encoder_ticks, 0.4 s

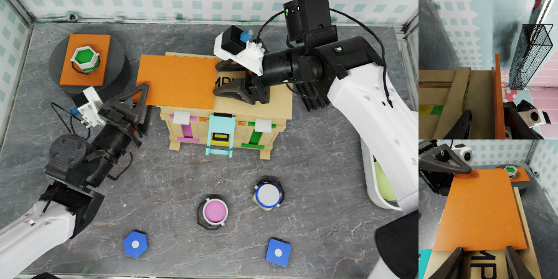R joints 21 117 108 -45 -52 -48, 422 -10 229, 8 86 -50, 100 -8 1, 50. L joints -20 83 29 52 9 -89, 389 139 211, 88 -47 -3, 3 -1 100, 41. Camera 122 1 729, 33 2 -94, 3 -100 -1
2283,3379,3273,1538,1457,1496,50,1822,2990,2383,2640,2151,1031,41

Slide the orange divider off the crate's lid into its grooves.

2283,3379,3272,1538,1457,1496,50,1815,3032,2429,2654,2139,1031,40
